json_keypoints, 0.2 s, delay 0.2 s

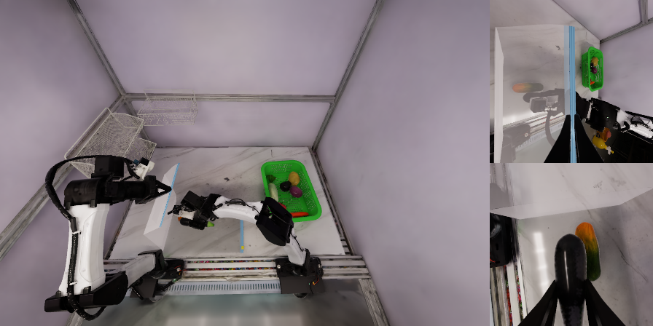R 180 167 97, 6 46 -89, 99 -14 -1, 35. L 205 219 351, 41 -60 -68, 2 -75 67, 3. Camera -122 -47 911, 63 -3 -78, -2 -100 2
{"right": {"points": [173.8, 111.7, 204.0, 153.1, 170.5, 97.7, 207.8, 162.6, 97.1]}, "left": {"points": [155.2, 290.9, 432.8, 205.1, 210.3, 358.3, 204.7, 227.4, 343.1]}}

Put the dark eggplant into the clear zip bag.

{"right": {"points": [170.9, 154.1, 174.6, 147.9, 213.1, 70.3, 192.5, 213.1, 69.9]}, "left": {"points": [152.8, 290.0, 433.8, 202.9, 210.4, 358.6, 202.7, 225.3, 345.3]}}
